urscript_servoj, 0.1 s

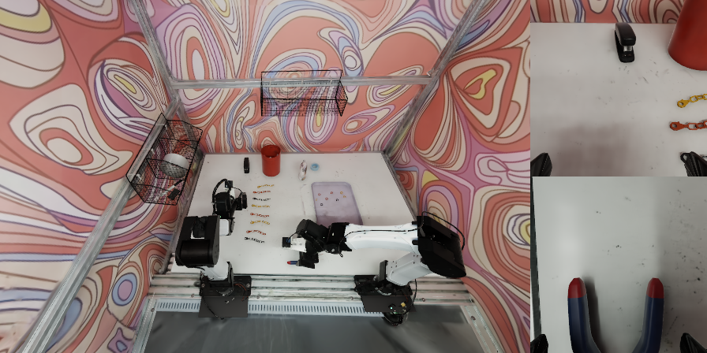R joints 67 87 46 -24 -8 -17, 110 11 47, 4 44 -90, 100 -8 0, 89. L joints 1 88 22 42 6 1, 386 294 81, 91 -8 -41, -7 -100 3, 92. Camera -154 115 880, 63 3 -78, 0 -100 -4
servoj([1.1664, 1.5221, 0.8085, -0.4260, -0.1377, -0.2994]) # right
rq_move(10) # right
servoj([0.0216, 1.5327, 0.3865, 0.7245, 0.0969, 0.0173]) # left
rq_move(0) # left

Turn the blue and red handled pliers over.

servoj([1.1676, 1.5322, 0.8047, -0.4123, -0.1367, -0.2990]) # right
rq_move(12) # right
